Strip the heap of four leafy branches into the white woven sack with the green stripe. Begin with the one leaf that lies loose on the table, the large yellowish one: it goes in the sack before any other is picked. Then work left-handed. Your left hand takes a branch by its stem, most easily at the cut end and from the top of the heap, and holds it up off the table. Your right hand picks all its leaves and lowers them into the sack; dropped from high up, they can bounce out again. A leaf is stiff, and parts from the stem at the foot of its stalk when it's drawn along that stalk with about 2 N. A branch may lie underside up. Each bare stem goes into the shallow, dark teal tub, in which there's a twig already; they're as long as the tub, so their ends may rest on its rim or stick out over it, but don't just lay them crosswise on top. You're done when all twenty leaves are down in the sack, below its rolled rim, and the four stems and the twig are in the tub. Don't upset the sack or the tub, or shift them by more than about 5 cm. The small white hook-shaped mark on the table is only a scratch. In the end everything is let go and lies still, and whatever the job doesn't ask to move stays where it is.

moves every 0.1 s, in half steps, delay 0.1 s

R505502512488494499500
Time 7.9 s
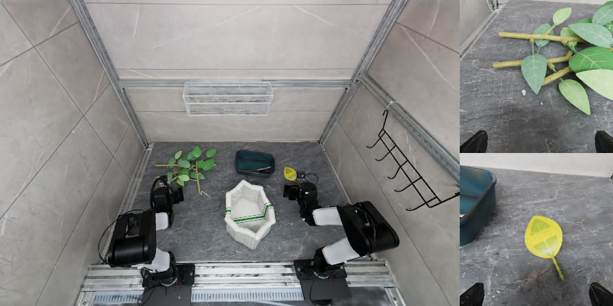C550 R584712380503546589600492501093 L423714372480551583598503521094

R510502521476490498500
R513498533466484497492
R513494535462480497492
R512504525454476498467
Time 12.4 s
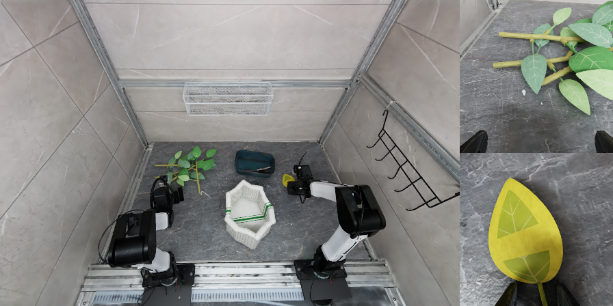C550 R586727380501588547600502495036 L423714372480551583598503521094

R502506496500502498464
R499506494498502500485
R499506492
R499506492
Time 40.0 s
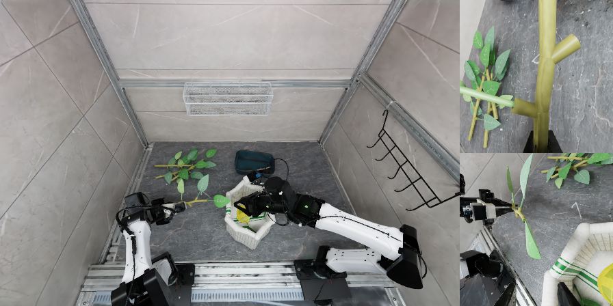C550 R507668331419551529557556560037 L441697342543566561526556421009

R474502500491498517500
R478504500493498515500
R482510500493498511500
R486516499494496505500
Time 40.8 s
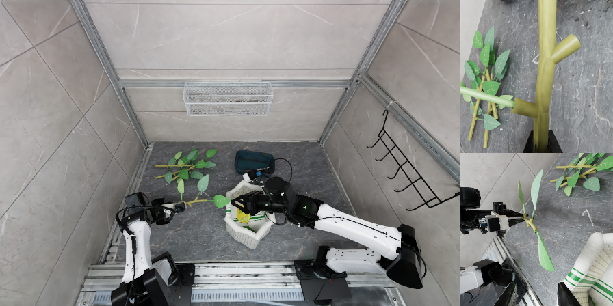C550 R504666331415545528552562558037 L441697342543566561526556421009

R496514498
R498504500
hold
hold
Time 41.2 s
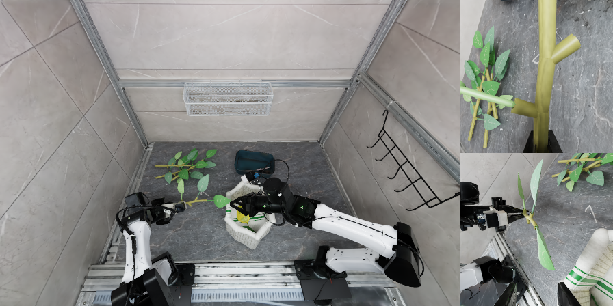C550 R503668331414545526551563558037 L441697342543566561526556421009

hold
hold
R499510506495492494500
R495518510491482489500
R487522515488472481500
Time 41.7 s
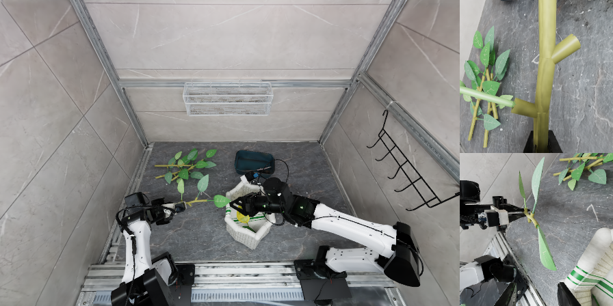C550 R502669331415546524550564558037 L441697342543566561526556421009

R481516514488464479500
R474510504488460479500
R476514496486460479500
R473520490488468483500
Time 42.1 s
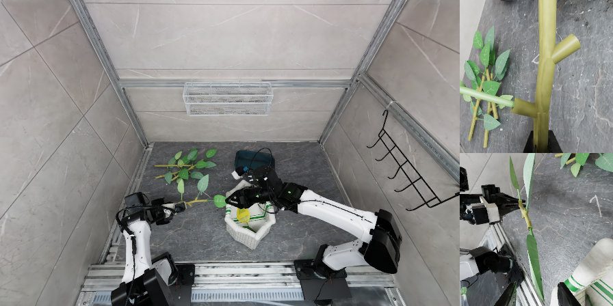C550 R497672336417556507548563561037 L441697342543566561526556421009

R471522491491476487500
R473520492495486492500
R471512494497490494500
R478504496500494498500
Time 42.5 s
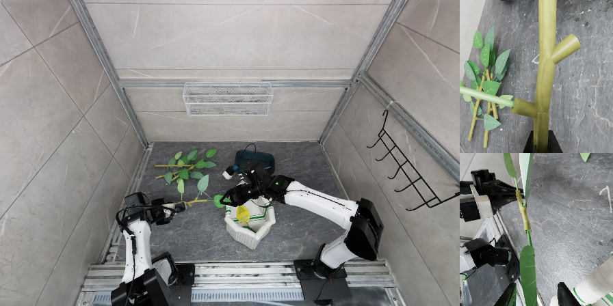C550 R493677337420560499547563561037 L441697342543566561526556421009

R478494496502494500500
R486490495502496500463
R490486499502496502463
R494488499502498502484
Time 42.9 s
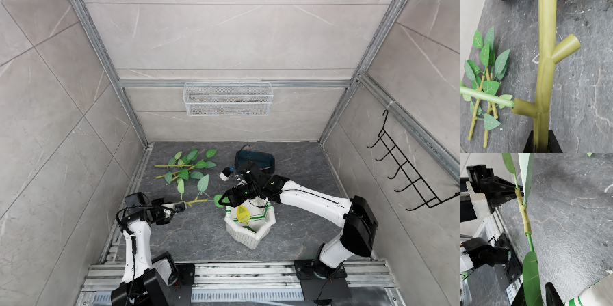C550 R490678336420561497546564562013 L441697342542567561526556421009

R496490502502498500491
R496488502502498502491
R496488502502498502491
R513480493504502498491
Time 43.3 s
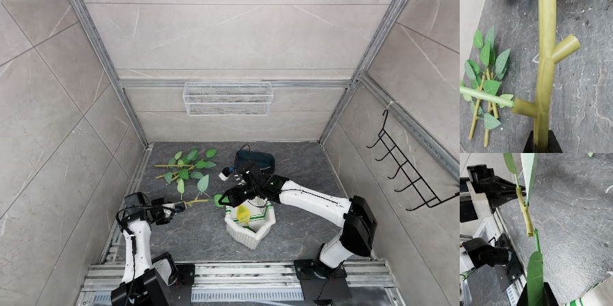C550 R490678336420560497546564562010 L441697342542566562526556421009

R529472485503504494491
R540466480503506492491
R548460476503508492491
R544462478503508492491
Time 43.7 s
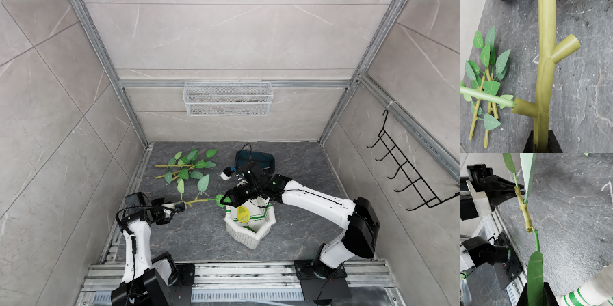C550 R492676336422562498548562562010 L441697342543566562526556421009

R540472478501508492491
R529486483499506492491
R523494488499504492491
R515496491499504494491
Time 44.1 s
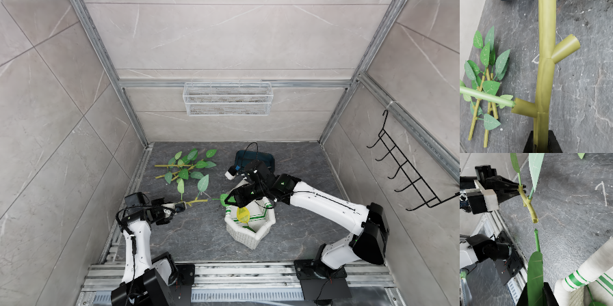C550 R497672334423564501551560562010 L441697342543566561526556421009

R513494493
R511492493
R511490493
R509490493
